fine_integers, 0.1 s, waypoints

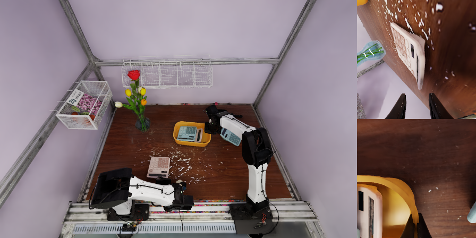R 450 -155 58, 30 3 -95, -14 -99 -8, 6. L 128 153 80, 69 34 -64, -70 6 -71, 34. Camera -121 55 886, 64 0 -77, -1 -100 0
45040,-15541,5842,-30436,2285,-4661,574,12760,15298,8025,-16991,15528,-3885,3373

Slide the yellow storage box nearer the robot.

38778,-13277,5525,-31157,2012,-3797,0,12792,15310,8027,-17021,15505,-3870,3446
